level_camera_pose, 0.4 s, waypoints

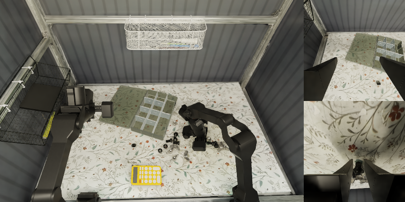R 274 864 436, 41 90 -11, 26 0 97, 21. L -242 595 459, 0 65 76, 100 -1 1, 86. Camera 887, 0 77 63, 100 0 0
R569716359541590489526500597021 L439649365500565576600499501086

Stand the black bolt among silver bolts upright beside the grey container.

R569718359541590489526500597022
